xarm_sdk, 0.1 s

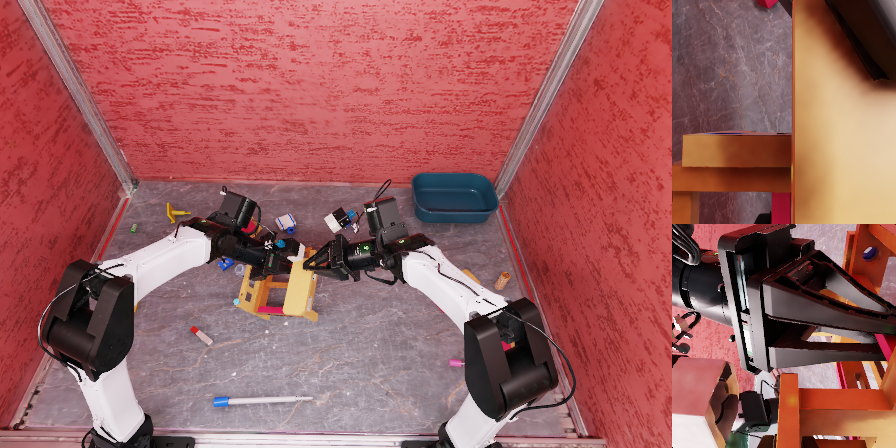R 313 -15 204, 0 92 -39, 16 -39 -91, 8. L 354 24 134, 4 -80 -60, -96 13 -24, 12. Camera -117 -55 872, 63 -1 -78, 1 -100 2
right.set_servo_cartesian([312.8, -14.6, 203.7, -113.6, -8.7, 3.7])
right.set_gripper_position(79)
left.set_servo_cartesian([353.8, 23.8, 134.2, -157.9, -49.8, -115.0])
left.set_gripper_position(113)

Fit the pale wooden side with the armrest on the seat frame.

right.set_servo_cartesian([305.6, -13.7, 200.0, -113.7, -6.8, 4.4])
right.set_gripper_position(0)
left.set_servo_cartesian([358.9, 23.1, 137.3, -156.2, -49.4, -115.9])
left.set_gripper_position(0)
